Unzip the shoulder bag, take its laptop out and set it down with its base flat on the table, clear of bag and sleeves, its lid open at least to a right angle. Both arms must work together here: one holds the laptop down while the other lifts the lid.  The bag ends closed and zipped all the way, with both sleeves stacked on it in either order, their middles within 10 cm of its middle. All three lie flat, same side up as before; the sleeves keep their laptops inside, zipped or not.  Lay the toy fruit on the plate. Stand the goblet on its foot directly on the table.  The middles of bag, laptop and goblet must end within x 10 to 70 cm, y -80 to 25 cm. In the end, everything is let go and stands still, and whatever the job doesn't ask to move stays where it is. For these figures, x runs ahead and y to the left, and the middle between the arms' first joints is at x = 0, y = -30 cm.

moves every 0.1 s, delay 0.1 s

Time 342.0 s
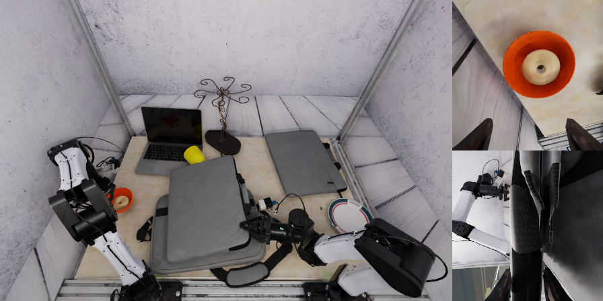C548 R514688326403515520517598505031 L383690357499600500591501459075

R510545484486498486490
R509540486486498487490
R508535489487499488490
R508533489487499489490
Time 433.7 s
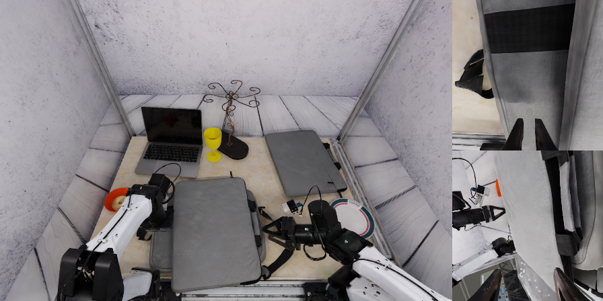C548 R534684319413546519544589490053 L442698331497600505600503505016

L470469508497509499510
L474484504495510499506
L472493507495512498510
L470496511496514498510
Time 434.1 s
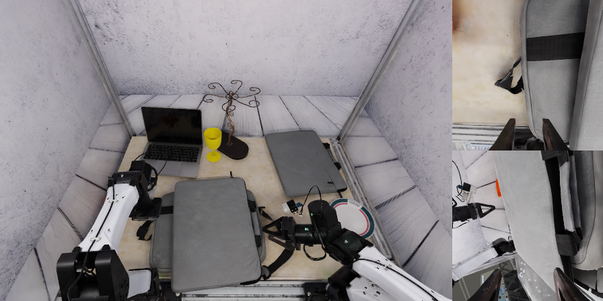C548 R534684319413546519544589490053 L433691334496600505600504502028

L464496517498514498506
L463497520499516498511
L462497521500516498510
L463497522500516498505
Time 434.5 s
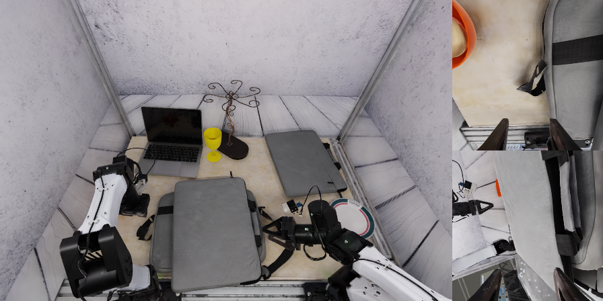C548 R534684319413546519544589490053 L419690338497600501600503492046

L462497524501516499510
L461498524501516499510
L461498523501515498506
L460498523501515498511
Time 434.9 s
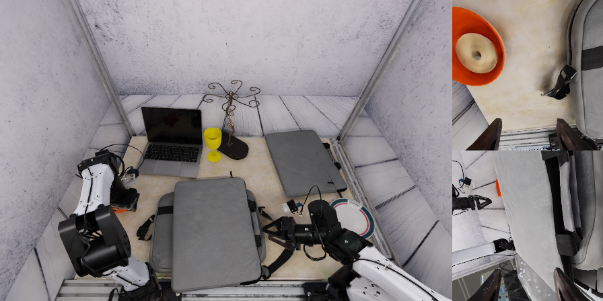C548 R534684319413546519544589490053 L407690345497600500598503481055

L461498522500515498510
L465499519500514498506
L476500512499511498500
L480500509499510497510
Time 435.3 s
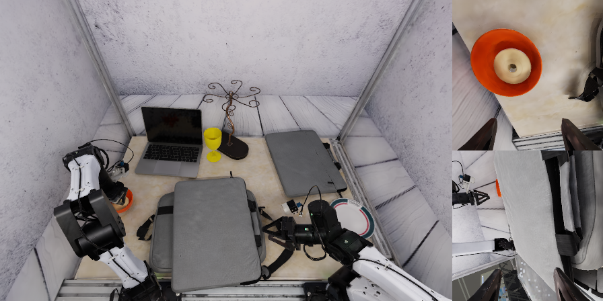C548 R534684319413546519544589490053 L395690351496600501596504472066

L483500507499509497510
L482500508499508497505
L484502507499506497500
L488502505499505497500
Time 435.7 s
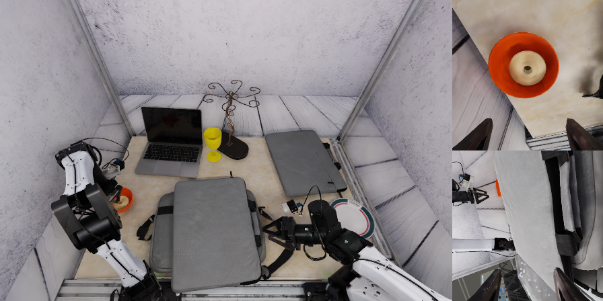C548 R534684319413546519544589490053 L389689354496600501594504465075

L490501504499505497500
L491501503499504497500
L491501504499504497500
L491502504499503497500
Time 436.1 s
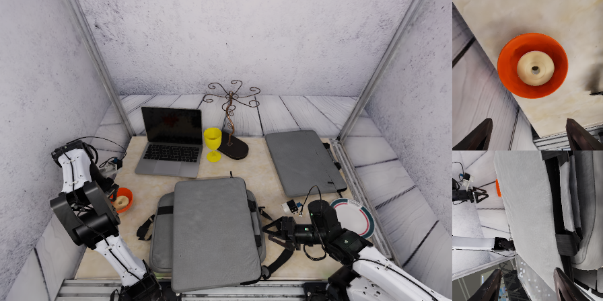C548 R534684319413546519544589490053 L386689356496600501592504461075

L492503503499503497500
L494503501499502497500
L496502500499502497500
L498502500499501497500
